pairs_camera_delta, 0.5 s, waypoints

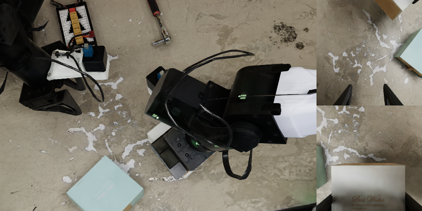R 47 53 705, -21 15 97, 76 -60 26, 90. L -140 -13 730, 50 46 73, -4 86 -51, 49. Camera 725, 0 -50 -87

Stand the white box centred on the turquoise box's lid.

R: position x=-84 y=+60 z=-53 rotation rx=-1.5 ry=-6.1 rz=-3.1 grip=-2 | L: position x=+0 y=+0 z=+0 rotation rx=+0.0 ry=+0.1 rz=+0.0 grip=+1
